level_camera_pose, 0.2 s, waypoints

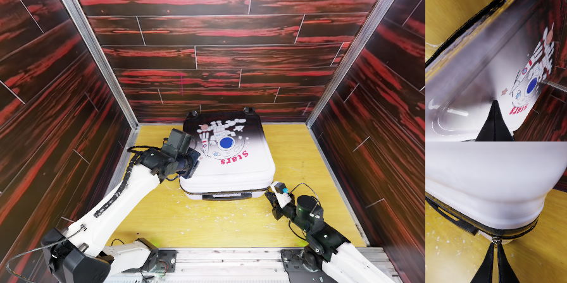R 230 690 267, -49 44 75, 83 -2 56, 8. L -67 567 352, 34 80 50, 45 -60 66, 0. Camera 797, -1 78 63, 100 1 0
R558673317451544575583498556008 L483642338534580550545440566000

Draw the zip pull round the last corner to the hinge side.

R560672318435541563569498572000 L483643337534581548546442567000
